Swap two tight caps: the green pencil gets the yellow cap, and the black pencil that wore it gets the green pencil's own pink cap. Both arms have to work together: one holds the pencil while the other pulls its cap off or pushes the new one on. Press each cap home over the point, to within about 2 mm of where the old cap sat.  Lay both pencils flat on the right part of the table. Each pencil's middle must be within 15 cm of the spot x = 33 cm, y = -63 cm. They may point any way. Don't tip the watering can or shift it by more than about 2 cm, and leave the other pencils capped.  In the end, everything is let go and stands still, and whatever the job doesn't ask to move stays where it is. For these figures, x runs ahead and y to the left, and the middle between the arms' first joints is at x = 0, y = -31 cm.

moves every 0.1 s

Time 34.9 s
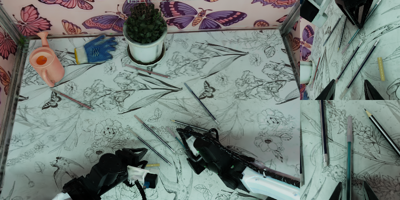C565 R530721304462581544577501564030 L493704295567552552503569428042

R502510498
R502507498
R502506498
R503507497
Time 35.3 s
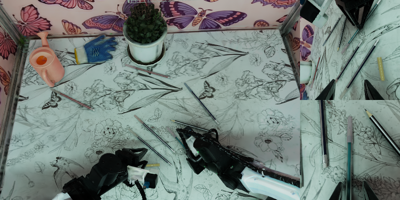C565 R529722304461581545577501564030 L493704295567552552503569427042

R503507497
R504507497
R503506497
R502504498
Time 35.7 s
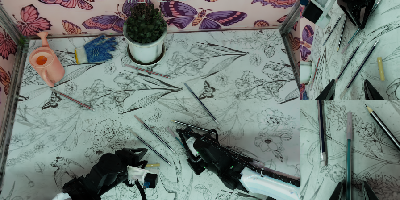C565 R530723304462582544577501564030 L493704295567552552503569427042

R501502499
hold
hold
hold
R500500500500499500469
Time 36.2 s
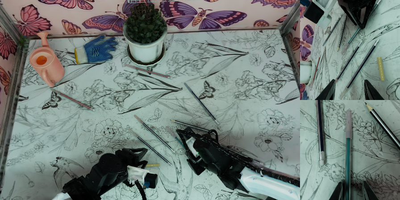C565 R530724304463582544577500564030 L493704295567552552503569427042

R500500500500499500469
R500500500500499500488
R500500500500500500495
R500500500500500500495
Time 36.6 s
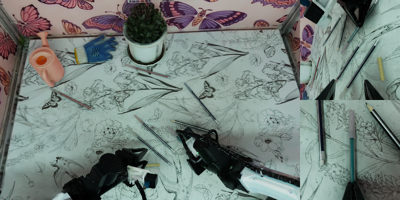C565 R530724304463582544576500565006 L493704295567552552503569427042

R500500500500500501495
hold
hold
R500495499
R500491499
